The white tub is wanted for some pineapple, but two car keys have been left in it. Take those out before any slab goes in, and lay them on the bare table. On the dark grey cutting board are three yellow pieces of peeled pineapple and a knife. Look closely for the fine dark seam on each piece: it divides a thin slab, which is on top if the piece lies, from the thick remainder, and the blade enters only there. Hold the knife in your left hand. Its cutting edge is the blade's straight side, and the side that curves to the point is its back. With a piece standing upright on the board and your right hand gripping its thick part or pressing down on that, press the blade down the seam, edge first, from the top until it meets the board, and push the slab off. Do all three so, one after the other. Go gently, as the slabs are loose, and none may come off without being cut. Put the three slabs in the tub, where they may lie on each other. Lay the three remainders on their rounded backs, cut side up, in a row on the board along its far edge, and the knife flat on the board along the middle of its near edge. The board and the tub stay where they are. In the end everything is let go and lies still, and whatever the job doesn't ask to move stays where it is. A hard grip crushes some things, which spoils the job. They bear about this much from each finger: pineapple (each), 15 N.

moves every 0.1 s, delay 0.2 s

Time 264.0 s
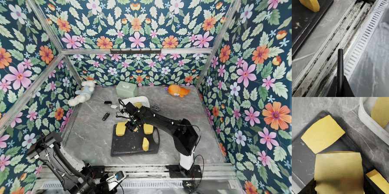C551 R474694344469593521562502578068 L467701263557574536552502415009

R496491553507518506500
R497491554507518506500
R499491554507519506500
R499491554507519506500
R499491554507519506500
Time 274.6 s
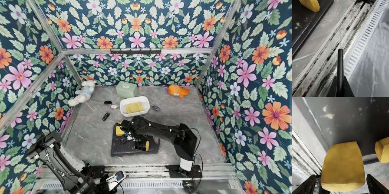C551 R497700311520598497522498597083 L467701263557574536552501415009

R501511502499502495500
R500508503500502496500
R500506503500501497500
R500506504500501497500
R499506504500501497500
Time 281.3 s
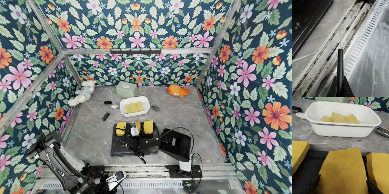C551 R480710344491543590598490514064 L467701263557574536552501415009

R490485503510504518500
R491488502508503516500
R492487501507503514500
R492489501506502513500
R492492500506502511500
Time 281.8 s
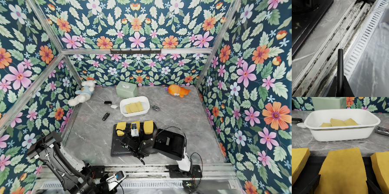C551 R479711345492536593600498509064 L467701263557574536552501415009

R493494500506501511500
R493496499505501510500
R493498499504500509500
R494498499503500508500
R494498498503500508500
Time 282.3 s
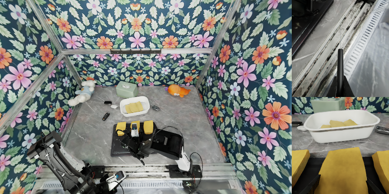C551 R478712346492532594600502507064 L467701263557574536552501415009

R494498497502499507500
R494497497502499507500
R494497497502499506500
R494497497502499506500
R494497497501499506500
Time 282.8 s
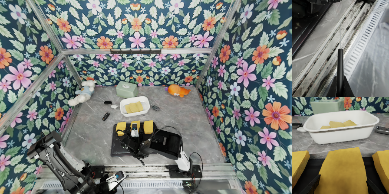C551 R478712346493531595600503507064 L467701263557574536552501415009

R494497497501498505500
R494497497501498505500
R494497498500498504500
R495498498
R496498499
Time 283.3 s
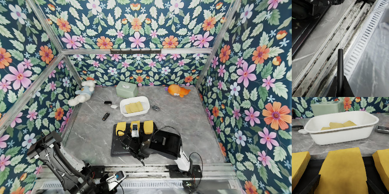C551 R478712346492529595600507507064 L467701263557574536552501415009

R497498500
R498498500
R498498501
R498498501
R498497501
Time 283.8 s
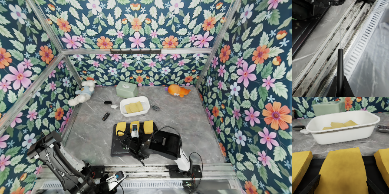C551 R477712345491530595599507508064 L467701263557574536552501415009

R498497501
R499498501
R499497501
R499497501
R499498501
R499498501
R499497501
R499497501
R499498501
R499497501501500500523
R499497501501501500523
R501481501501501500513
R504466501
R505454501
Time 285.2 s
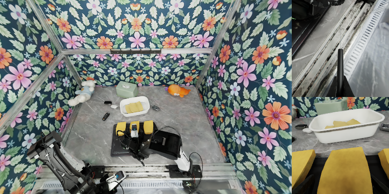C551 R476711345488531594599509510086 L467701263557574536552501415009

R513453503501503499500
R522460505500503496500
R531470506499503493500
R541484509498504491500
R551497512497504490500
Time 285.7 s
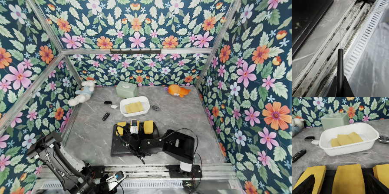C551 R476693345485529595598515511086 L467701263557574536552501415009

R557507512496504488500
R542510508497503490500
R538506508498502491500
R540505509498501492500
R549504510497502492500
